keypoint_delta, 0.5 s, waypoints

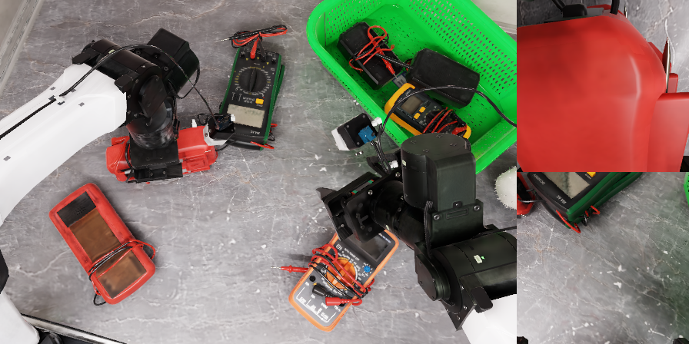R 127 596 167, -35 76 55, 84 1 54, 79. L -152 688 239, -2 100 -2, 14 -2 -99, 79. Camera 750, 0 96 29, 100 0 0

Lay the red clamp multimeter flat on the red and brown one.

R500500500504500503497500498 L499501498503502501500497510
